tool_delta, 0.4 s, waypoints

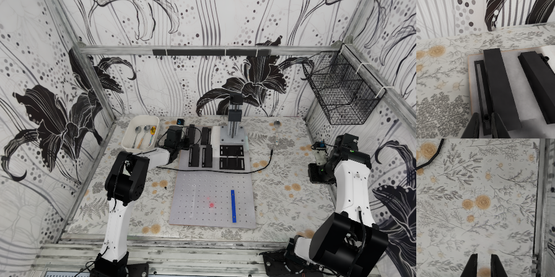R 389 697 397, 2 94 33, 100 0 -6, 12. L -137 805 698, 17 53 83, 98 0 -20, 15. Camera 869, -1 76 65, 100 2 0

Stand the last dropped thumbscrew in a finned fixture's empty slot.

R502499498501501500499 L494494436513476489511
